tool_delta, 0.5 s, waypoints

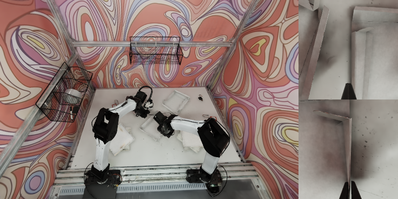R 117 848 395, 0 97 22, 77 15 -62, 5. L -20 813 516, 33 93 15, 76 -17 -63, 0. Camera 871, 1 77 64, 100 -1 0

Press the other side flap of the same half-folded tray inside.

R502502502498503502495 L492510517501499499500
